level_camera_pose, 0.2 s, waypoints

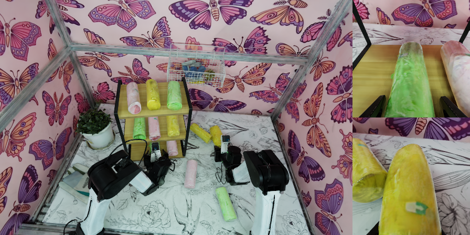R 260 868 571, -12 38 92, 99 0 13, 43. L -82 839 510, -13 31 94, 99 1 13, 67. Camera 882, 2 75 67, 100 -3 0
R565717393488538592599500513043 L480710377487531594599501513067

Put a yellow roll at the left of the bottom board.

R565716393488537592599500513024 L480710378489531594599501511068
